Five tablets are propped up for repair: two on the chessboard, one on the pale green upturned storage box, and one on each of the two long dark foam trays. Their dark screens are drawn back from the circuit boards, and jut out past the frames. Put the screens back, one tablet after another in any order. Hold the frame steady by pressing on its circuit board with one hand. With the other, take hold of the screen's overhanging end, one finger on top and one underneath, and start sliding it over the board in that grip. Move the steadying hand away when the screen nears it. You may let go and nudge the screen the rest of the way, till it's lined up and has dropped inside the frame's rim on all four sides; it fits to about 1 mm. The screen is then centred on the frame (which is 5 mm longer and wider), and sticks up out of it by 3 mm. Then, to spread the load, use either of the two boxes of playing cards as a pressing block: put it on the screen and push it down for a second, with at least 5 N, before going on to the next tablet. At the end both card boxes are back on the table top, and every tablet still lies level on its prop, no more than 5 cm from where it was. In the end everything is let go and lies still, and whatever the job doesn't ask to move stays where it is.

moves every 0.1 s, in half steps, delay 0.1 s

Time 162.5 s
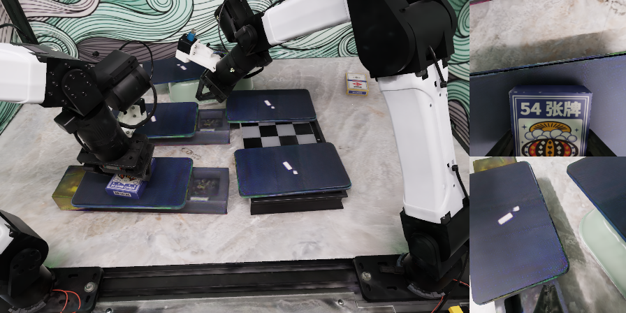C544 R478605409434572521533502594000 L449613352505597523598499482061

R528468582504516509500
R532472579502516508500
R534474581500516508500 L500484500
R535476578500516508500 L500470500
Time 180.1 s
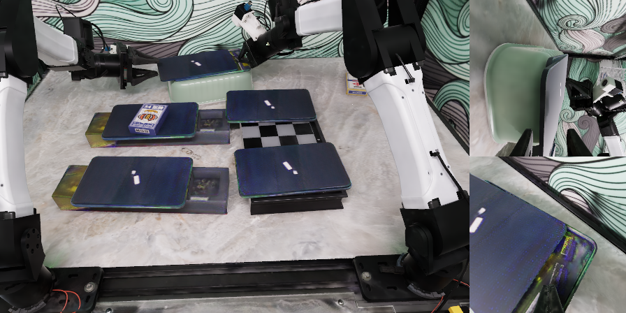C544 R502608455438561550565504576000 L446607443588526540523403512032

R503436524514498507500 L486512501487466515500
R503438524514498507500 L492500508488458519500
R500442527516498507500 L488488519491454523500
R496444528516496507500 L483490524491450523500
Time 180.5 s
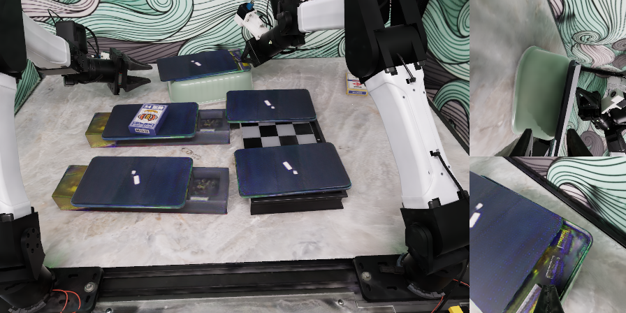C544 R505608455439563548566506575000 L443610440579537549528407525032

R492444528516496507500 L478496523489448523500
R490444529518496508500 L476504522487446523500
R488452529519496510500 L474506520487446523468
R488458527519496510500 L472506520487444523468
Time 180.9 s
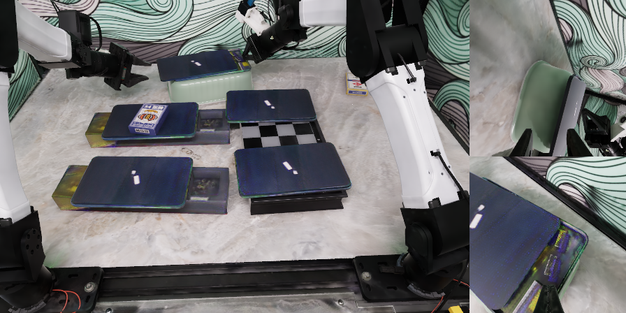C544 R505606455440565547566507575000 L441608441561549562532413537023

R488458529521496510500 L475510518484444522487
R488458527521496510500 L479514515482444522500
R489462525518498508500 L484516512482442522500
R490472519514498507500 L486516509482442522500
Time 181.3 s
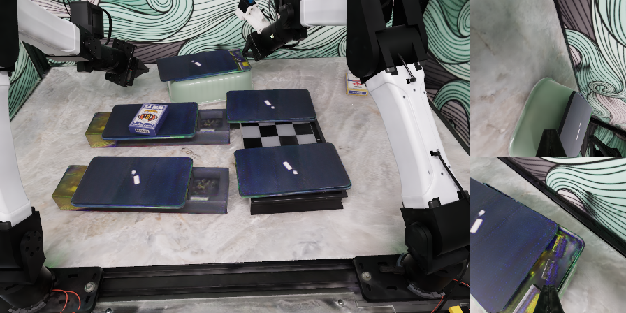C544 R505604456438562549565505575000 L440609442540559570533420550000

R492482512509498504500 L486508513482442522500
R495492505 L483498516484440522500
L482492520489440523500
L483506514485440524500
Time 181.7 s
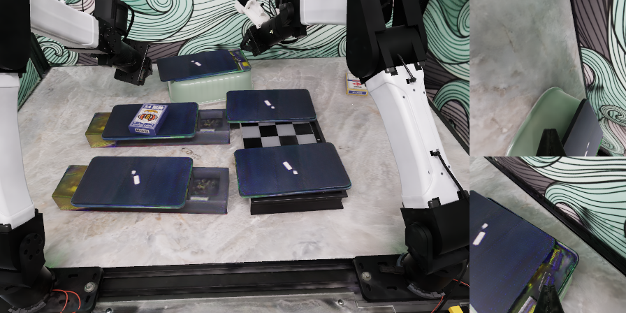C544 R504600458436557551564503576000 L442609442516568571529428563000

L481524506481440525500
L478540503477438525500
L474552495480452519500
L472552492483466514500
